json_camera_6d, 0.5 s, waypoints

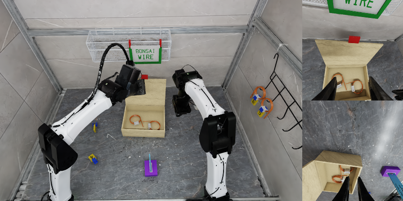R 136 66 880, -8 63 77, 15 77 -62, 17. L -63 -68 830, 22 -17 96, 97 -7 -23, 55. Camera 885, -1 -65 -76
{"right": {"position": [0.136, 0.066, 0.880], "rotation": [0.986, -0.063, 0.153, 0.145, 0.772, -0.619], "gripper": 0.017}, "left": {"position": [-0.063, -0.068, 0.830], "rotation": [-0.106, -0.983, -0.152, 0.971, -0.069, -0.230], "gripper": 0.055}}

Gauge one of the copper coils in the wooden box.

{"right": {"position": [0.074, 0.053, 0.908], "rotation": [0.987, -0.036, 0.154, 0.121, 0.796, -0.593], "gripper": 0.016}, "left": {"position": [-0.084, -0.016, 0.834], "rotation": [-0.131, -0.986, 0.108, 0.935, -0.159, -0.317], "gripper": 0.056}}
